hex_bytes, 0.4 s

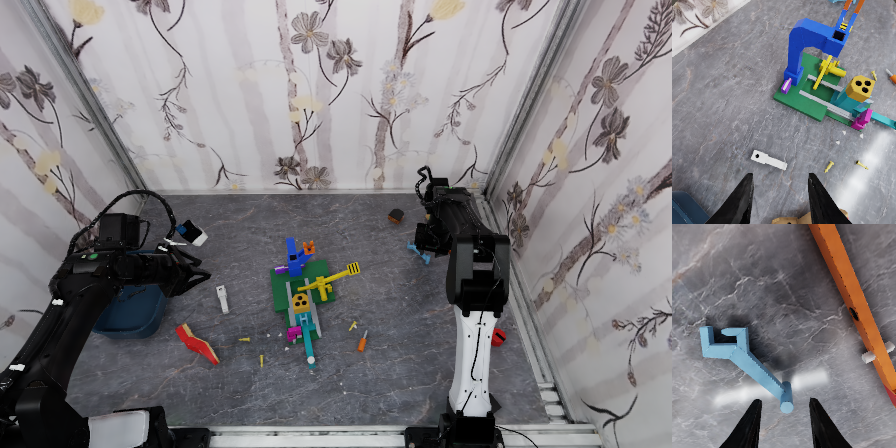R 261 858 602, 3 100 8, 97 -1 -26, 32. L -303 688 439, 54 71 45, 65 -1 -76, 37. Camera 903, 0 77 64, 100 0 0

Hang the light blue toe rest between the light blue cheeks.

7F78098117FF7FC7F1A5480080080080080080094C
